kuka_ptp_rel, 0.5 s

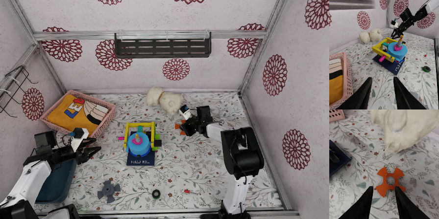R joints 9 109 62 -2 -21 -22, 455 -172 69, 56 45 -70, 63 -77 1, 44. L joints 17 66 37 -24 62 49, 278 237 186, 53 -76 -37, -82 -58 1, 45. Camera -136 -55 900, 65 -1 -76, -2 -100 0

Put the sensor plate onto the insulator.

R: PTP_REL {A1 0.08, A2 2.18, A3 0.12, A4 1.43, A5 0.02, A6 0.40}
R: GRIP(43.8)
L: GRIP(44.8)
